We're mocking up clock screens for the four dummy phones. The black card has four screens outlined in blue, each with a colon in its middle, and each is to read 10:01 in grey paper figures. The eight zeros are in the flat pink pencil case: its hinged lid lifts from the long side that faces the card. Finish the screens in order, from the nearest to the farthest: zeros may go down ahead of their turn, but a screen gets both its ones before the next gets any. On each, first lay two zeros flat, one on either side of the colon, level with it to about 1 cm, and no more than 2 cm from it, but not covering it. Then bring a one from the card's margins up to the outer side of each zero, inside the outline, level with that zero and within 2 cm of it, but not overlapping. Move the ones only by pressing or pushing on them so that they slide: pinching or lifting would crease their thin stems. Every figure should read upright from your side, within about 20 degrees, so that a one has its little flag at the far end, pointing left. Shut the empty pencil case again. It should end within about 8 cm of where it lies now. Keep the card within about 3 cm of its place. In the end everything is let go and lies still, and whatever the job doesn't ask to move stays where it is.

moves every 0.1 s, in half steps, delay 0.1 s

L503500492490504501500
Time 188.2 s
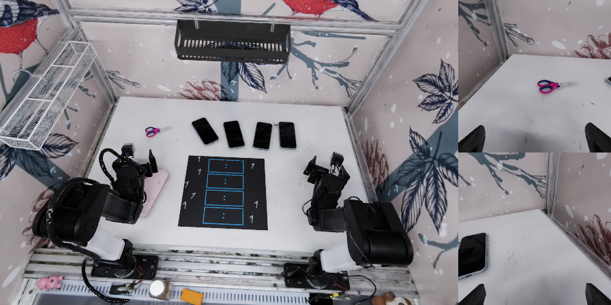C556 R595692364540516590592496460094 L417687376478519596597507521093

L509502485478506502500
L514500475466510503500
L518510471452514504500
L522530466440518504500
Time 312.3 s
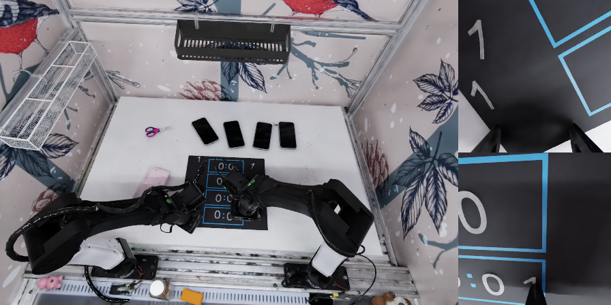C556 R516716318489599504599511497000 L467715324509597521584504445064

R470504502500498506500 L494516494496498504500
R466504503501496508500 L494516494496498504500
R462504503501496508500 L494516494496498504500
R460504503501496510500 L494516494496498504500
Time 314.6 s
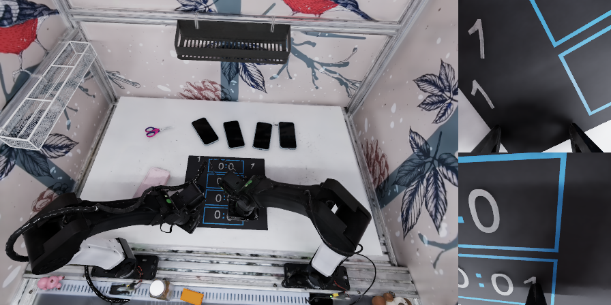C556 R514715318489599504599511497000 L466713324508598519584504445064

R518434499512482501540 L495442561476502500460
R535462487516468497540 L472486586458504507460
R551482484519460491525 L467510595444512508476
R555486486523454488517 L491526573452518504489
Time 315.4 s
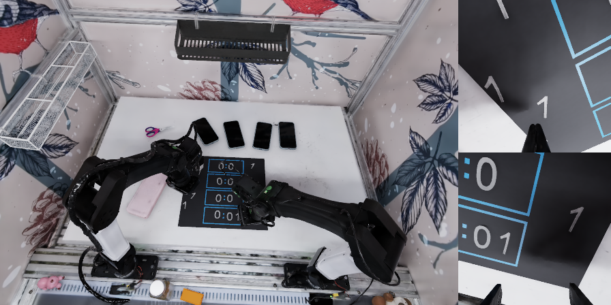C556 R528708314490598515595505530063 L465711346507600494584491446000

R523524506524462494500 L508498497494504498500
R509520509518474497500 L508498499
R495504514514484501500 L506498500
R487488519512490505500 L504502498
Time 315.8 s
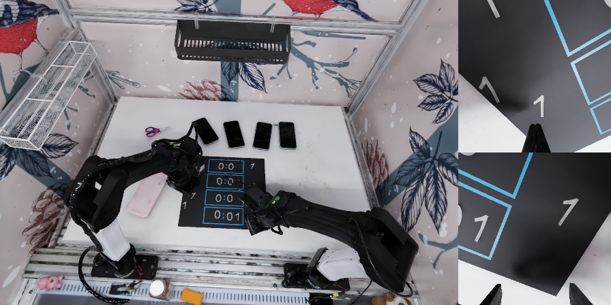C556 R533712314492598519590499543063 L466710347508599493583489445000

R489488517510492505500 L500504496
R493488513508494503500 L500504496
R495490510508496501500
R497490508506496502500
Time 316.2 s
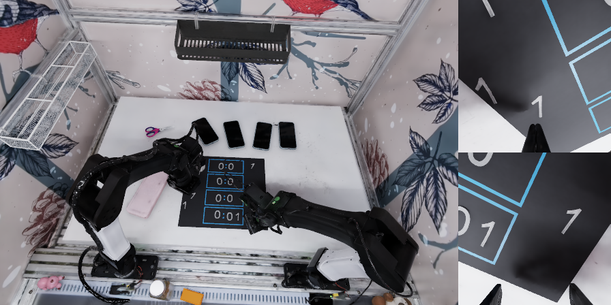C556 R532712315490597522589500545063 L466711346508599491583488445000

R498492506
R498494502
hold
hold
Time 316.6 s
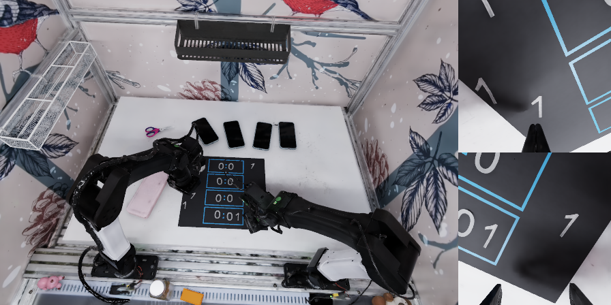C556 R532711316489597523589499546063 L466711346508599491583488445000

hold
R500514500 L504508502
R502526502500502500500 L508518501
R504534500 L510522503
R504538500 L512524503
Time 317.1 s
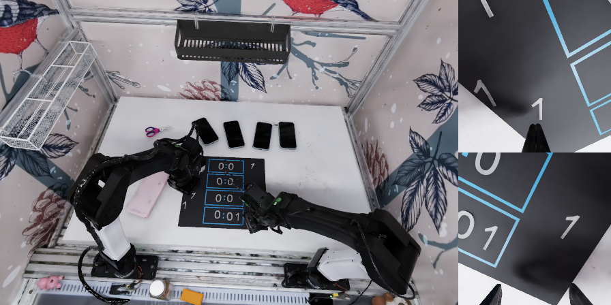C556 R532713316488596524589499546063 L467712346508599490583488445000

R502534498 L512520501
R502528498 L510518499
R506522494 L506514498
R509520489496502496500 L502510496
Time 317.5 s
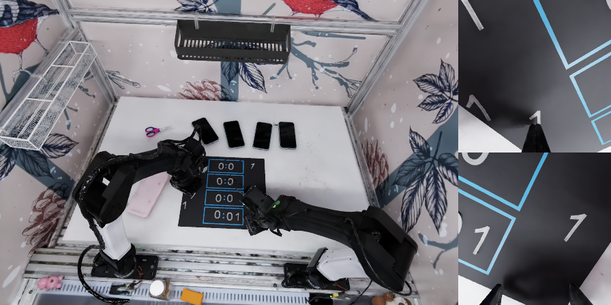C556 R532716316488596524589499546063 L468714347508599491582488444000

R509522489494502494500 L500510494
R509522487494502494500 L500510494
R507522489494502496500 L497510492
R507518489494502496500 L497508492
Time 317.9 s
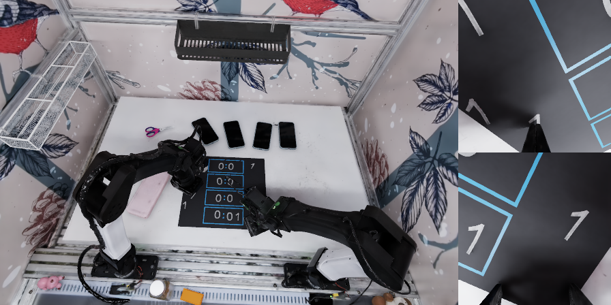C556 R533717315489596524589499546063 L469715347509599492582488444000

R505516490494502496500 L498506494
R505516490494502496500
R505516490494502496500
R505516490494502496500
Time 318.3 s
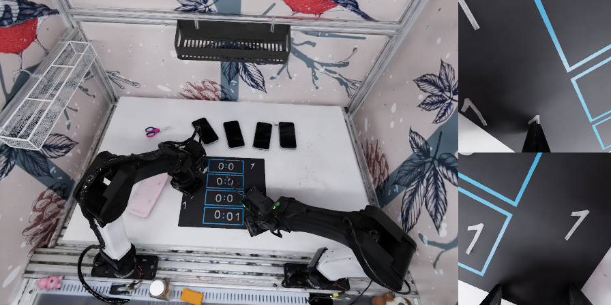C556 R533717315489596524589499546063 L468715347508599492583488445000

R505516490494502496500
R505516490494502496500
R515528481492502495500 L500508498
R524538472487502491500 L500516498
R524538472487502491500 L502514494
R522538474487502491500 L503512490
R522538474487502491500 L505512484
